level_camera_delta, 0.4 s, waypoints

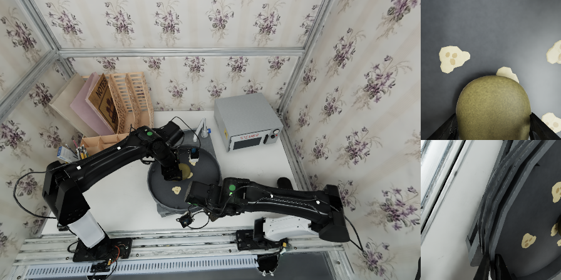R -1 684 255, -24 91 34, -53 -41 74, 5. L -114 687 386, 29 96 6, 23 -1 -97, 68. Camera 844, 2 78 62, 100 -2 0

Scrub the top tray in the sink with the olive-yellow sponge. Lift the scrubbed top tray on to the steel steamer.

R500500500500500500495 L497499499500500501459
